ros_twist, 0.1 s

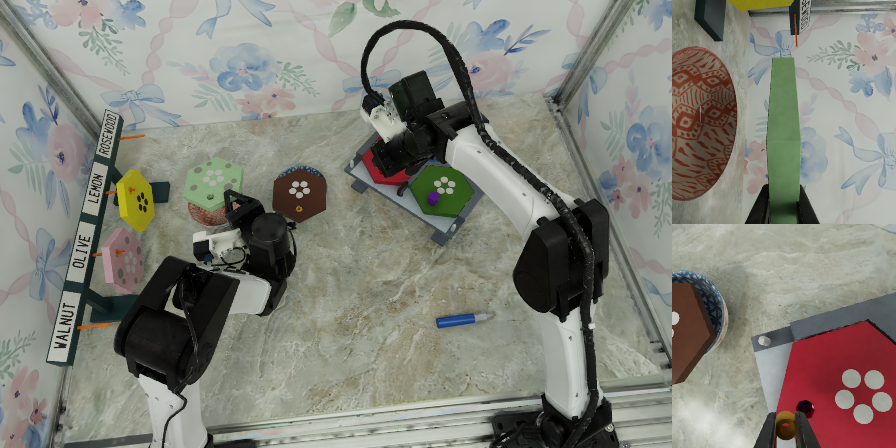R 511 -68 142, 39 35 -85, 52 -85 -11, 12. L 465 232 125, 85 51 -9, 8 4 100, 15. Camera 3 52 853, 47 -2 -88, -9 -100 -2

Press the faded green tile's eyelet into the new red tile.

right_twist: {linear: {x: 0.000, y: 0.000, z: 0.000}, angular: {x: 0.00, y: 0.00, z: 0.00}}
right_gripper: {position: 0.000}
left_twist: {linear: {x: -0.003, y: 0.005, z: -0.014}, angular: {x: 0.00, y: 0.07, z: 0.01}}
left_gripper: {position: 0.000}
